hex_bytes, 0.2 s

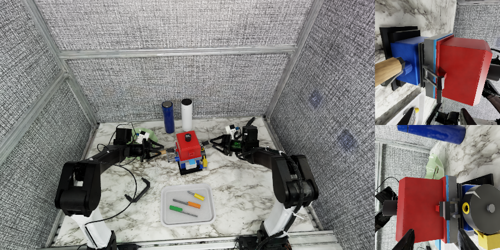R 127 723 547, -89 28 37, 33 94 7, 45. L -138 729 512, 89 37 26, 35 -93 12, 46. Camera 885, 0 73 68, 100 1 0

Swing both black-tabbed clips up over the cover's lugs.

7EB8508007FB80284B8438018087FD800800800843
